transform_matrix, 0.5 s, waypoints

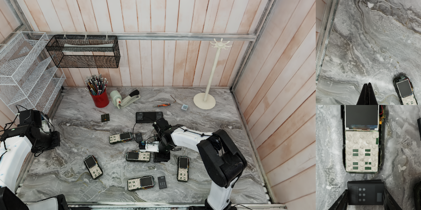R 259 -75 22, 1 33 -94, 100 -5 0, 53. L 262 384 140, 35 11 -93, 29 -96 0, 0. Camera -120 -73 870, 64 -1 -77, -1 -100 0
right matrix: 0.046 0.999 0.015 0.259 0.942 -0.048 0.332 -0.075 0.332 -0.001 -0.943 0.022; gripper: 0.053
left matrix: 0.888 0.294 0.353 0.262 0.275 -0.956 0.106 0.384 0.369 0.003 -0.930 0.140; gripper: 0.000

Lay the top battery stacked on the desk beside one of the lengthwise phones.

right matrix: -0.054 0.999 -0.004 0.249 0.926 0.051 0.375 -0.052 0.375 0.017 -0.927 0.061; gripper: 0.048
